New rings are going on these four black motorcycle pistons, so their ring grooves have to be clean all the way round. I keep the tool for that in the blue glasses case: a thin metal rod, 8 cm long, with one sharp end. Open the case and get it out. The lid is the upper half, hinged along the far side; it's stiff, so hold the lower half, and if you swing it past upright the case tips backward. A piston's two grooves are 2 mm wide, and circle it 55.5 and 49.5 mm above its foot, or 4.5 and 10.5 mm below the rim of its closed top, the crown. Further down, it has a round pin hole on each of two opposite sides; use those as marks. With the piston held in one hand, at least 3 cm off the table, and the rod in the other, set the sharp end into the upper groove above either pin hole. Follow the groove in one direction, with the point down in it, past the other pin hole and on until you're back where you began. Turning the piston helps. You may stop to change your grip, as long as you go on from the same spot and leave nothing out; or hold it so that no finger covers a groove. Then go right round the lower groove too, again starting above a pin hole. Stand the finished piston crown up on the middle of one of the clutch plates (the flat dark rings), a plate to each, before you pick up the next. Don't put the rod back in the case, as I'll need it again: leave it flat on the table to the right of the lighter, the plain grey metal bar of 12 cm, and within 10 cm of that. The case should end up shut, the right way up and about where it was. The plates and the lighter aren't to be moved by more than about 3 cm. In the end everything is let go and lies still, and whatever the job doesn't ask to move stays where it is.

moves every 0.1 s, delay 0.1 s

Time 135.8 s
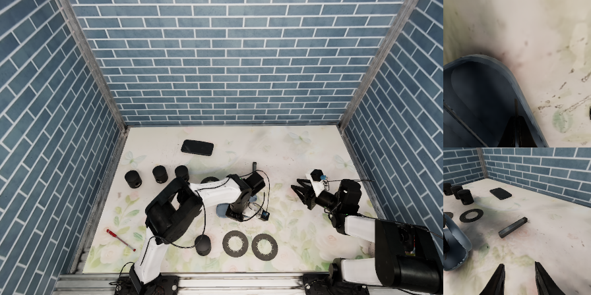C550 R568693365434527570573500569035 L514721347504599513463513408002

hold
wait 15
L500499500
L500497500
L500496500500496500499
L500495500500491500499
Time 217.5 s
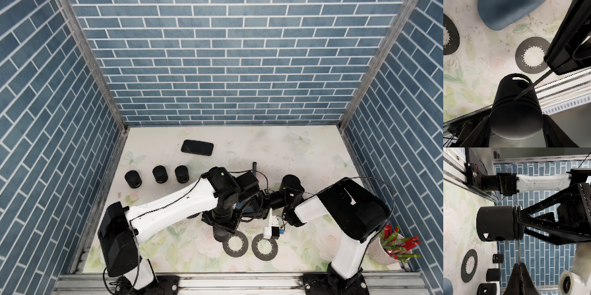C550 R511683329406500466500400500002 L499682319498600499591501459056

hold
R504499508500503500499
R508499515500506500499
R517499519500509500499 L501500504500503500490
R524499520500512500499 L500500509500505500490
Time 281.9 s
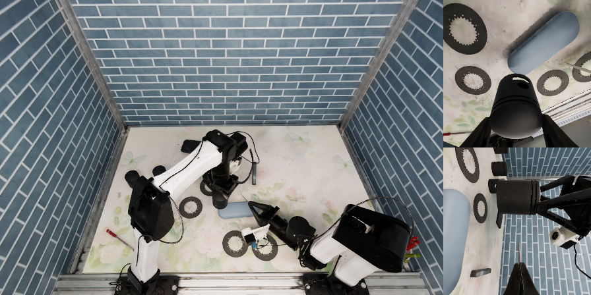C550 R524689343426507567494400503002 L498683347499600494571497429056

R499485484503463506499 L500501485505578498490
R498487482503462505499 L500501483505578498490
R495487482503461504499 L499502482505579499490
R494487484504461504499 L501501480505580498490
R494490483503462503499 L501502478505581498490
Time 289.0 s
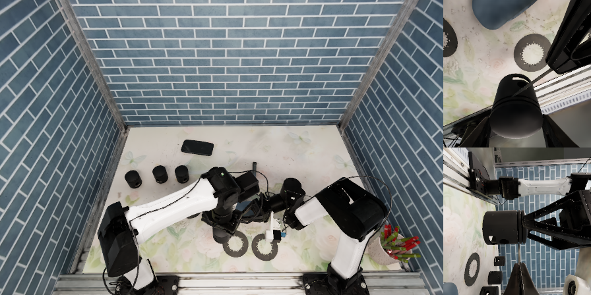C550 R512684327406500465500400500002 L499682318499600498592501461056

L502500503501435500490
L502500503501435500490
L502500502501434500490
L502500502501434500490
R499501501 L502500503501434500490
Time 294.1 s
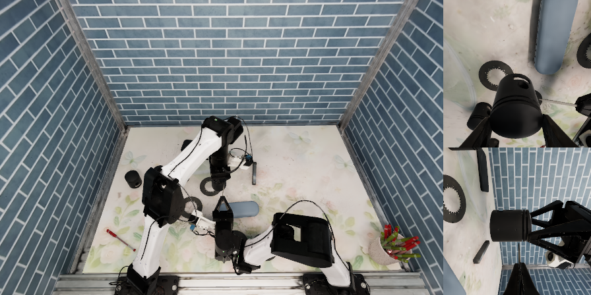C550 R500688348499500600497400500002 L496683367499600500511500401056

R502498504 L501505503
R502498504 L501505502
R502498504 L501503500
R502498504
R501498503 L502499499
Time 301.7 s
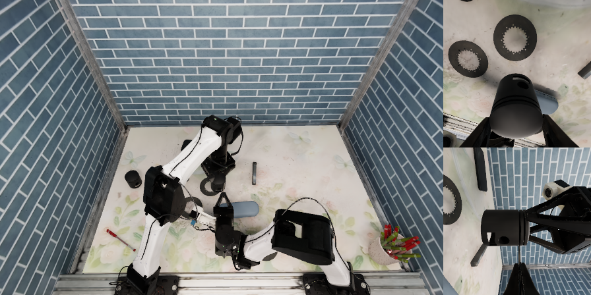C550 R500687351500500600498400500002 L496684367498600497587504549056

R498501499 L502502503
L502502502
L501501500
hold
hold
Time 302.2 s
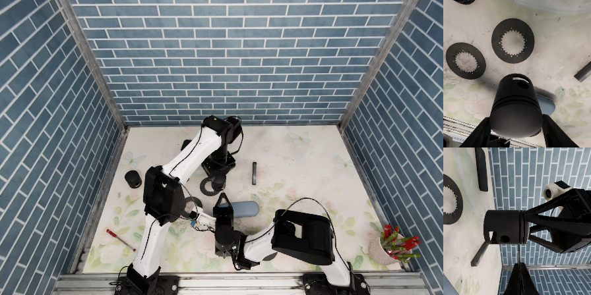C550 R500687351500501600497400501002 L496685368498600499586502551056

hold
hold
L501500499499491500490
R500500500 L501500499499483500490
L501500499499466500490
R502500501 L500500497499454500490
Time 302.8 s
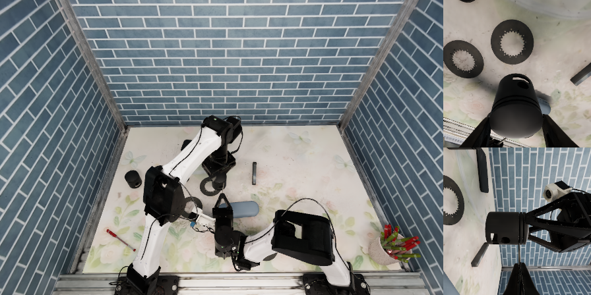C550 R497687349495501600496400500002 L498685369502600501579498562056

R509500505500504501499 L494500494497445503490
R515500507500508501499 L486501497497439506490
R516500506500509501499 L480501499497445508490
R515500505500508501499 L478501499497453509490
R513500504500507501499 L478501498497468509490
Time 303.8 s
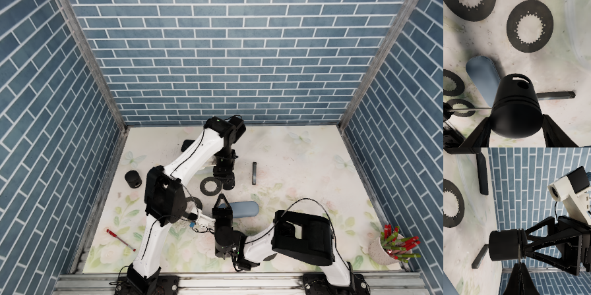C550 R499687350497500600498400500002 L503684368509600500514499599056

L476501496498498511490
L477501496498499510490
L479501495497499509490
L483501493496500507490
L492500492496501504490
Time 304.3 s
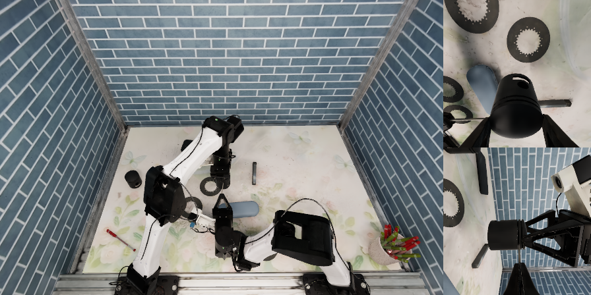C550 R499687350498500600498400500002 L498685369502600501511499599056

L500500494498502501490
R497500500 L504500498
R497500500 L505500500
R497501500 L504500502
R497501500 L504501502
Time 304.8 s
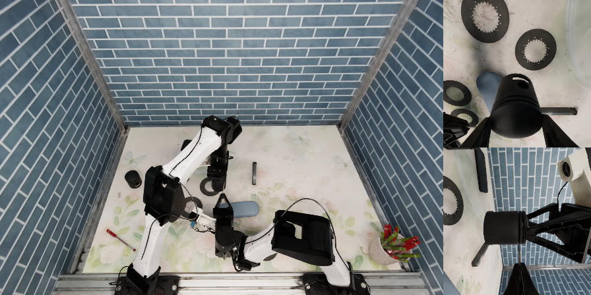C550 R500687350499500600498400500002 L496685367498600497511503599056

R498500500 L504500502
R498501500 L504500502
R498501500 L504500502
L504500502
L504500502
L504500502
L503500502
L502500501
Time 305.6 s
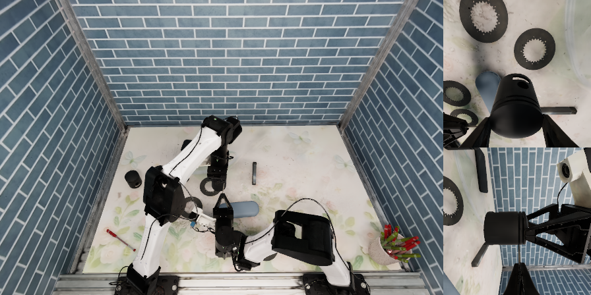C550 R499687350499500600498400500002 L496685368499600498511502599056

L502500501
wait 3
R503500495500501500499
R506500491500503500499
R509497484500503500499
R511494477500503500499
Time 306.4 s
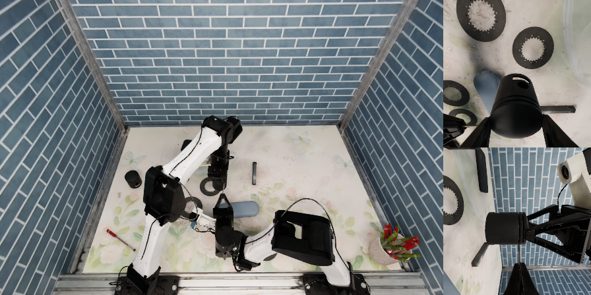C550 R500687349499500600497400500002 L497685368499600499512501599056

R513493480500500500499 L497502502500504500490
R516490488500498501499 L495503504500508501490
R524483497501492504499 L493507507500519501490
R528480501501485506499 L490511509500529501490
R531479503501476507499 L487516513500541502490
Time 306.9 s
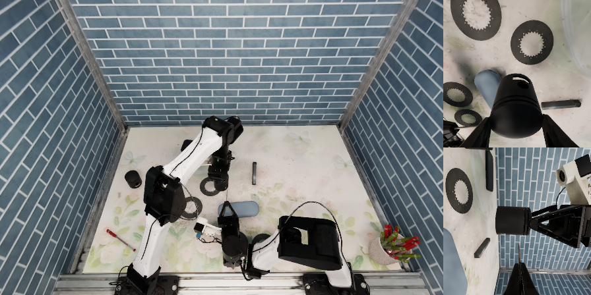C550 R506689344489502599490401501002 L498685368501600499527501596056

R529477504500471509499 L483521515500549502490
R521476502500468510499 L481524516499554503490
R513477499500467511499 L481526517499557503490
R505480497500466510499 L483526517499559503490
R502484495500467509499 L483526517500560502490
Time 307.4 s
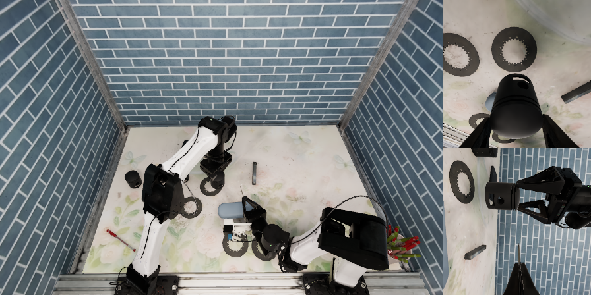C550 R520686347457505590491400501002 L493691374501600499578500563056

R500484493501467508499 L483526516500560502490
R500484491501467507499 L483526516500559502490
R500484489501466507499 L485527515500551502490
R499483487501465507499 L487528512500543502490
R494488482500462505499 L489526508500530502490
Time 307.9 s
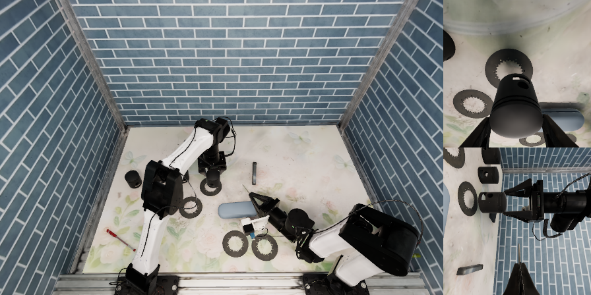C550 R525684350430504571495400501002 L490698379501600499600499502056

R491492477500459504499 L491522506500520502490
R486493471500455503499 L492515506500511502490
R482493469500453503499 L493511505500506502490
R480492468501451503499 L492509504500502502490
R482494466501451503499 L492508503
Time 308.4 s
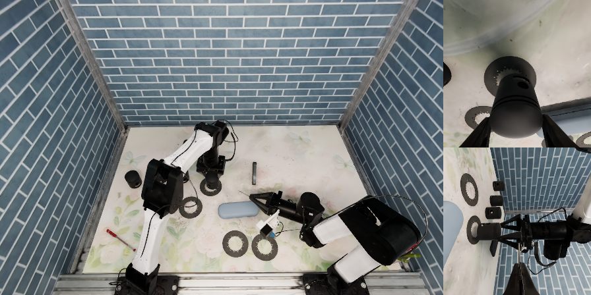C550 R522684345405503530497400501002 L489702379501600499599499485056

R486496468501455502499 L492508503
R490497470500460501499 L492508502
R494496476500470501499 L492507502
R497498483499478500499 L494505501
R500501490498488500499 L497503501
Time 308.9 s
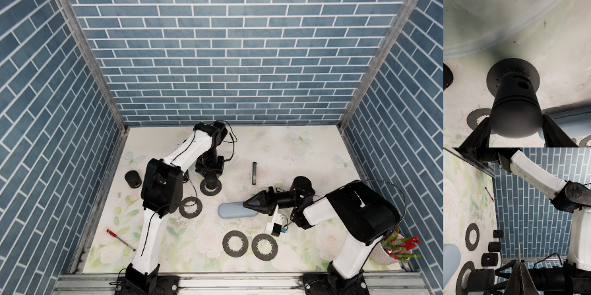C550 R517683336401500483500400498002 L487703380500600498599500485056

R500501495498494499499
hold
R499498502
R499497503
R499497504
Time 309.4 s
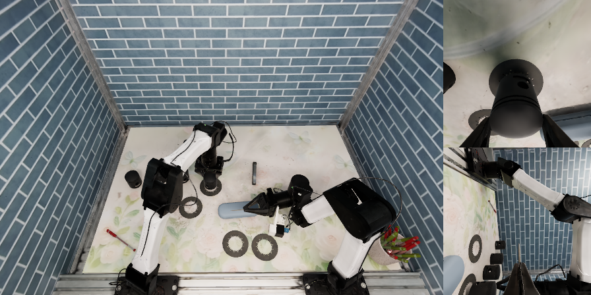C550 R517684334403501477499400501002 L487704380499600498599500485056

R499497504
R499496503
R500497502
R500497502
R500498501
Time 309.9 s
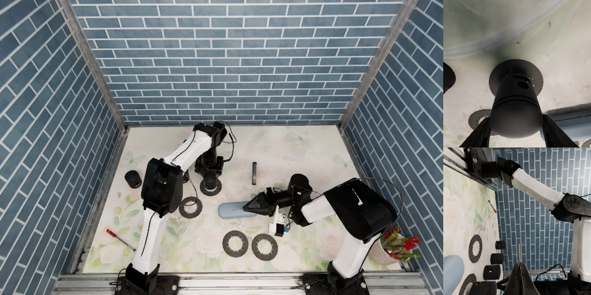C550 R517683335403501477499400501002 L487704380499600498599500485056

hold
hold
hold
hold
hold
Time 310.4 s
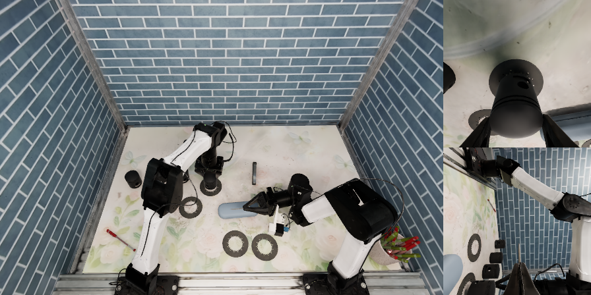C550 R517683335403501478499400500002 L487704380499600498599500485056

L500501499
L500503499
L500506499
L500508499
L500507500
L501506501
L501505501
L501504501
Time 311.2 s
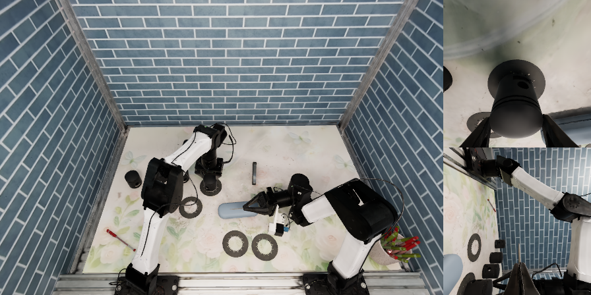C550 R517683335403501478499400500002 L487706380499600498599501485056

L500503501
L500502501500500499514
L501502500500500499511
L501502499500500500509
L501502499
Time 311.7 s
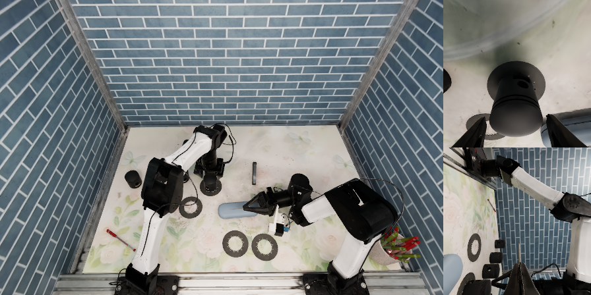C550 R517683335403501478499400500002 L487706380499600498599500485066

hold
hold
L500501499500500500508
L500500500500500500508
L500499500500500500505
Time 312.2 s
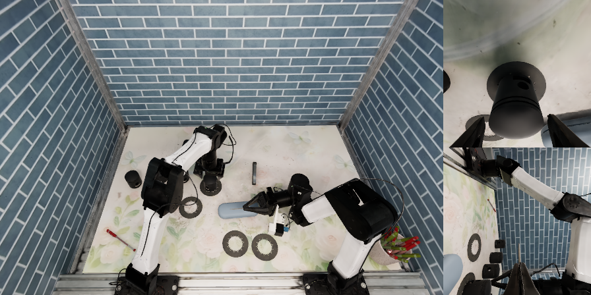C550 R517683335403501478499400500002 L487707380499600498599501485073

hold
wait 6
L500493501500502500500
L499487501
L496481502500511499500
L492479502500520500500
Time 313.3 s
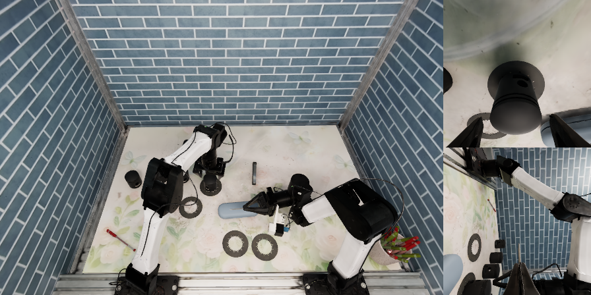C550 R517683335403501478499400500002 L487704381500600499599500483073

L486483502499534500500
L480486504499544500500
L476492505499553500500
L475494506500558500500
L477494507500562500500
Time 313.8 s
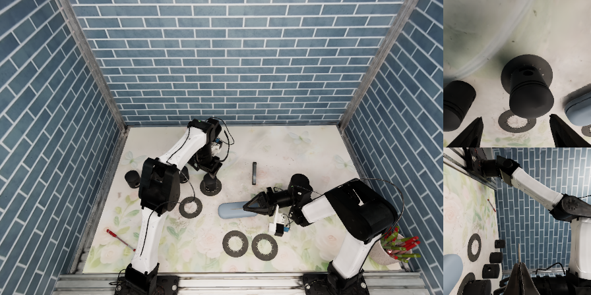C550 R517683335403501478499400500002 L481701383499600498579499438073

L478494507501564499500
L477494507501565499500
L477494507501565499500
L477494507501565499500
L478494507501565499500
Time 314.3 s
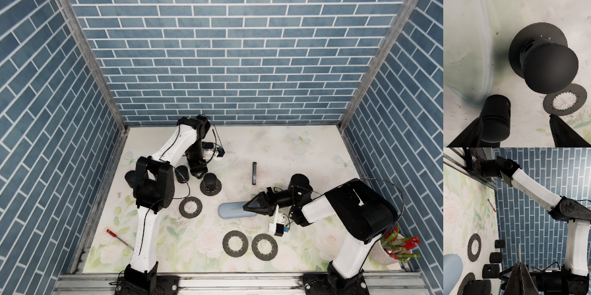C550 R517683335403501478499400500002 L472701386499600498515498401073

L476496508501561499500
L475497509501556499500
L473500510501543499500
L473503510501533499500
L479504509501521499500
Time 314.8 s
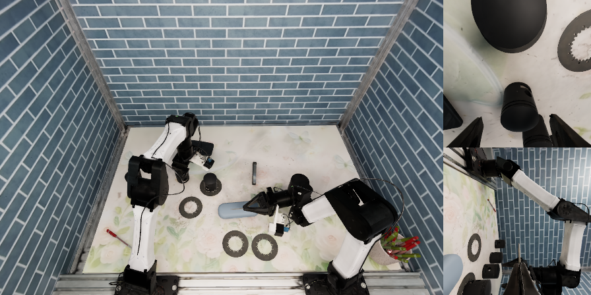C550 R517683335403501478499400500002 L461701389499600498457498410073

L484506508501513499500
L492506504500508499500
L497506502499505499500
L499506500
L499505500
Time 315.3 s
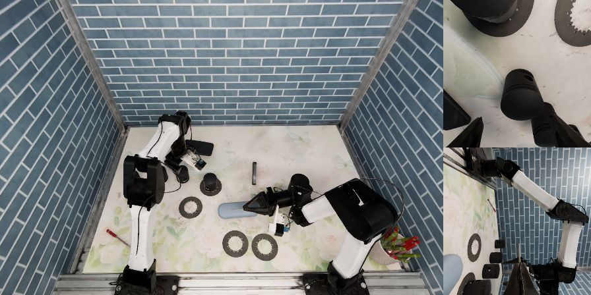C550 R517683335403501478499400500002 L458701391499600500447500415073

L499505500
L499505500
L499505500
L499502500
hold
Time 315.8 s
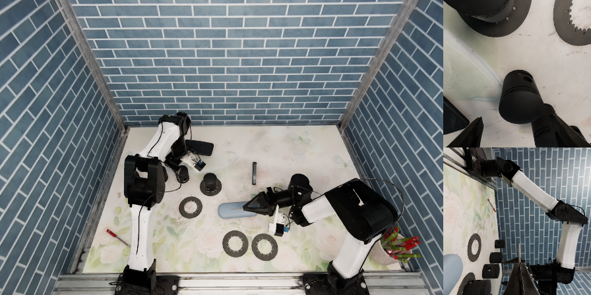C550 R517683335403501478499400500002 L457703391499600498446498416073

hold
L502499500
L502499500
hold
hold
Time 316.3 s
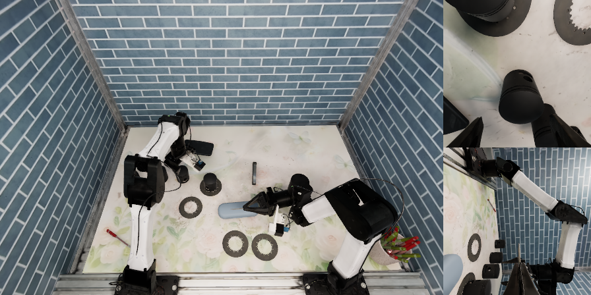C550 R517683335403501478499400500002 L457702391500600499446499416073

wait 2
L500502499
L499503499
L498506498500499500500
L498509497
L498510497500498500500
L497508498
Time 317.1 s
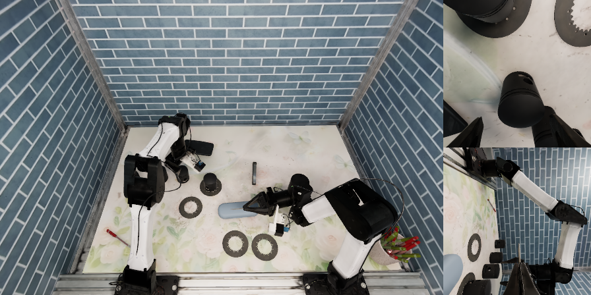C550 R517683335403501478499400500002 L457705390500600497446497416073

L497506499502498500500
L497505499502497500500
L497503499502497500500
L498499500503497500500
L498497500503497500500
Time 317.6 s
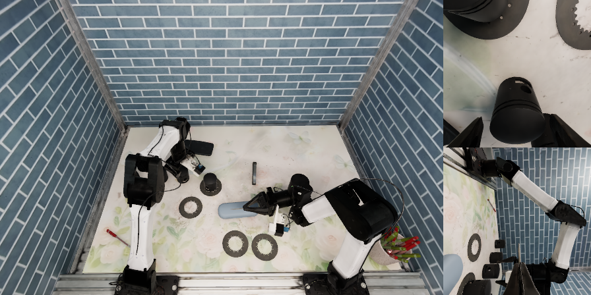C550 R517683335403501478499400500002 L457709390500600496447497415073

L498495500502498500500
L498493500503498500500
L498493500502498500500
L498493500502498500500
L498493500
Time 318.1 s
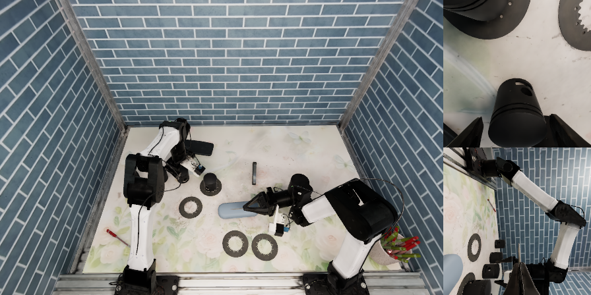C550 R517683335403501478499400500002 L456710390500600497448497415073

L499493500
L500493500
L500496500
hold
hold
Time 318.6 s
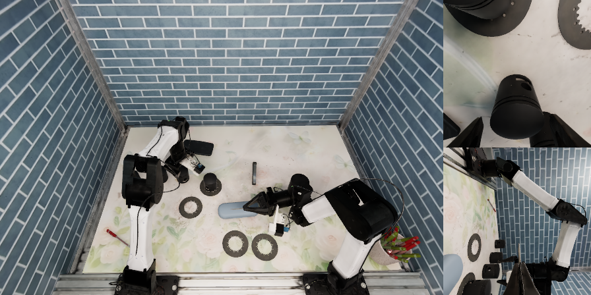C550 R517683335403501478499400500002 L456707390500600499449499414073

hold
hold
hold
L500501500500500500460
L500501500500500500460
L500501500500500500460
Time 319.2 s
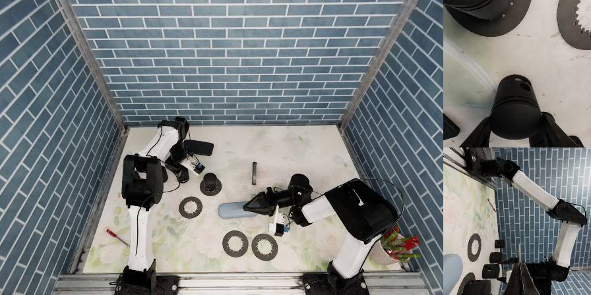C550 R517683335403501478499400500002 L456707390500600498449499414056

L500501500500500500460
L500501500500500500460
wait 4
L501497499
L501493497500501500490
L508485487500506500490
L514478477500510500490
L525471459500517500490
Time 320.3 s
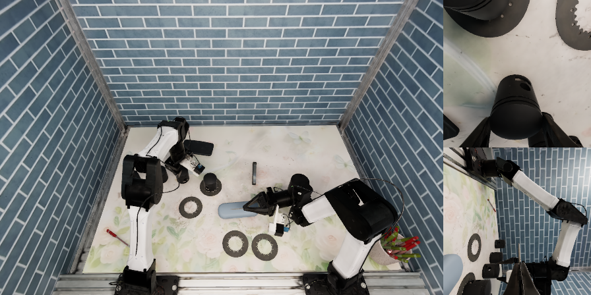C550 R517683335403501478499400500002 L456707387500600497448498415056

L535465448501523500490
L541464439502528500490
L542467437503530499490
L540472436502530500490
L539475437501530500490
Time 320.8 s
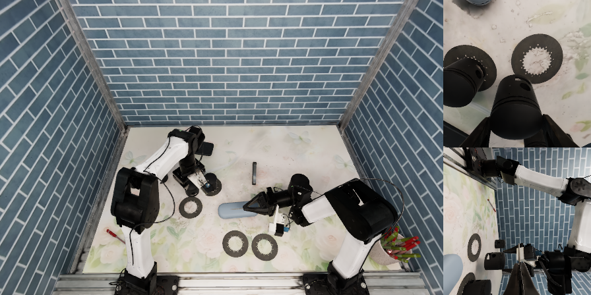C550 R517683335403501478499400500002 L472696362500600498423499436056

L539476437500529500490
L538476434500529501490
L535476433499529501490
L534477432499529501490
R498500498500499500499 L529479439499526502490
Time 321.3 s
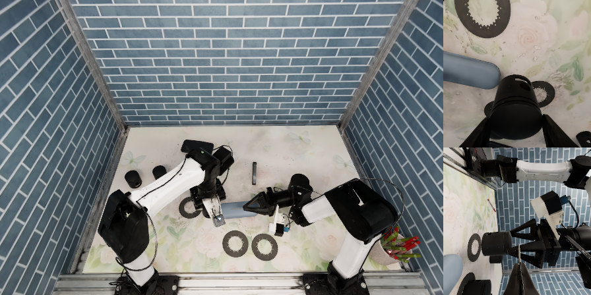C550 R517683335403501478499400500002 L489688339501600501406501467056

R497500496500498500499 L525482445498523502490
R494499490500496500499 L516486460498516502490
R491499486500494500499 L510486473499511502490
R490499485500494500499 L505487488500505500490
R492500487500495500499 L503487495
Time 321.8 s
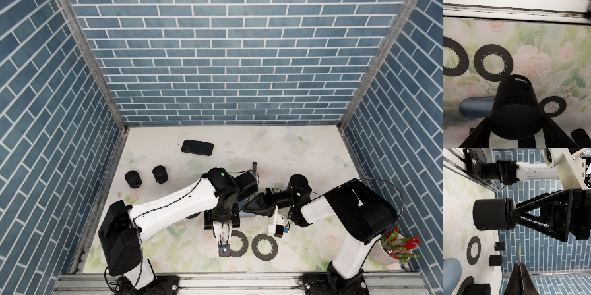C550 R515683332403500474499400500002 L498684320498600499400498495056

R495499493500497500499 L501490498
R497499496 L501490498
R498499497 L501490499
R498500497 L501490499
R498500497 L501492499
